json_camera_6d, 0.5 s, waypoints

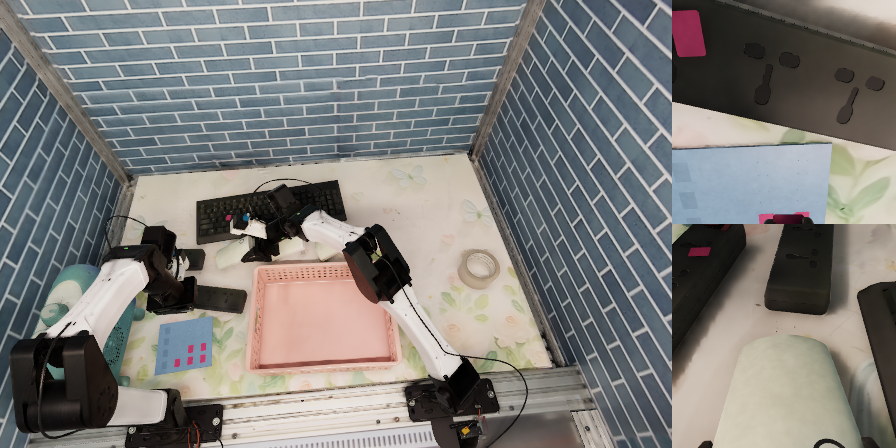R -247 66 997, -84 43 33, -18 -80 57, 65. L -354 198 869, 7 55 84, 98 -18 3, 11. Camera 904, -1 -57 -82
{"right": {"position": [-0.247, 0.066, 0.997], "rotation": [-0.509, -0.414, -0.755, -0.184, -0.804, 0.565], "gripper": 0.065}, "left": {"position": [-0.354, 0.198, 0.869], "rotation": [-0.163, -0.820, 0.549, 0.984, -0.175, 0.031], "gripper": 0.011}}

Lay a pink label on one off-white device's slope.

{"right": {"position": [-0.247, 0.066, 0.997], "rotation": [-0.509, -0.415, -0.754, -0.184, -0.803, 0.566], "gripper": 0.058}, "left": {"position": [-0.334, 0.046, 0.912], "rotation": [-0.041, -0.857, 0.514, 0.908, -0.247, -0.339], "gripper": 0.007}}
